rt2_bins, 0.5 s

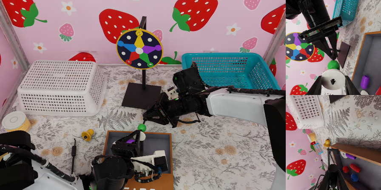R 346 -13 122, 16 79 -59, -29 -54 -79, 14. L 247 18 137, 92 -37 -14, -22 -21 -95, 39. Camera -119 0 714, 69 1 -73, 1 -100 0

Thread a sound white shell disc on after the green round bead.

0 129 128 127 127 127 127 255 139 124 126 128 128 126 167
